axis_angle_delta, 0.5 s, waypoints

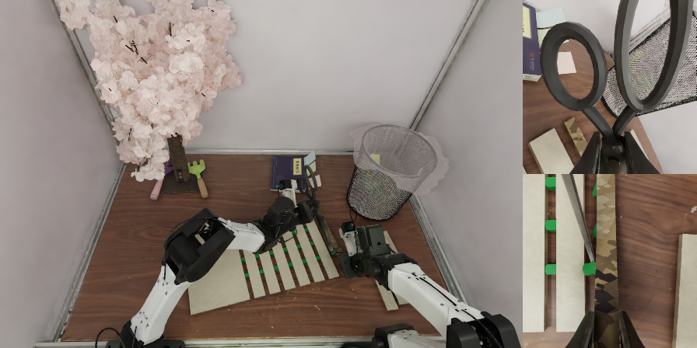R 248 -252 44, 46 13 -88, 26 -97 -1, 21. L 417 -160 107, 65 -73 -21, -34 -53 78, 23. Camera -148 24 888, 66 -1 -75, 0 -100 2

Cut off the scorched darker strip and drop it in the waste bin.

right position: -0.2 -0.1 -0.1; rotation: -0.34 0.88 0.32 0.4; gripper: 0.0
left position: -2.8 -0.8 0.4; rotation: 0.37 0.65 -0.66 2.9; gripper: 0.0
